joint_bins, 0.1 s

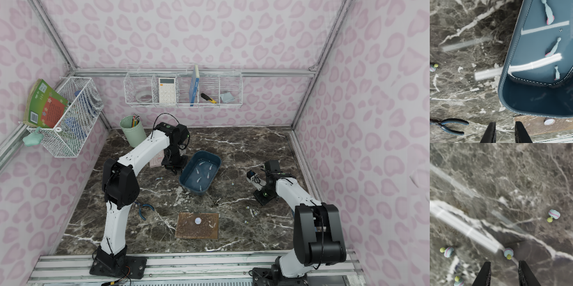R joints 6 92 54 -40 -8 -34, 304 -247 39, 18 16 -97, 65 -76 -1, 28. L joints -23 126 118 -87 6 -17, 363 132 110, -13 -6 -99, -10 -99 8, 21. Camera -91 -70 877, 64 5 -76, 7 -100 0

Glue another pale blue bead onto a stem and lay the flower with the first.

128 128 128 128 128 128 79 120 133 130 132 129 111 57
